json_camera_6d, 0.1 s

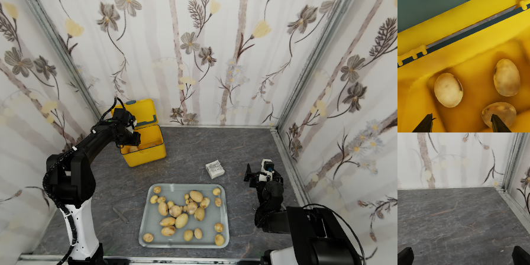R 277 161 771, 11 -62 78, 99 8 -8, 95. L -342 49 889, 1 29 96, 100 7 -3, 57. Camera 803, 1 -68 -73
{"right": {"position": [0.277, 0.161, 0.771], "rotation": [0.013, -0.783, -0.622, 0.994, 0.078, -0.078], "gripper": 0.095}, "left": {"position": [-0.342, 0.049, 0.889], "rotation": [0.073, -0.955, 0.287, 0.997, 0.067, -0.031], "gripper": 0.057}}

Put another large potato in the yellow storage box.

{"right": {"position": [0.277, 0.161, 0.771], "rotation": [0.013, -0.782, -0.623, 0.994, 0.078, -0.078], "gripper": 0.095}, "left": {"position": [-0.342, 0.047, 0.887], "rotation": [0.073, -0.957, 0.282, 0.997, 0.067, -0.030], "gripper": 0.057}}
